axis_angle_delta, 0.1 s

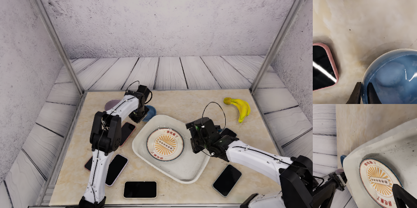R 330 -104 131, 68 30 -67, -62 -27 -74, 86. L 489 157 41, 25 4 -97, 76 -63 16, 8. Camera -146 37 885, 66 2 -75, 1 -100 -2

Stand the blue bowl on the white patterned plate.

right position: 0.0 0.0 0.0; rotation: 0.40 -0.91 -0.14 0.1; gripper: 8.7
left position: 1.1 0.6 5.9; rotation: -0.18 -0.74 -0.65 5.7; gripper: 0.0
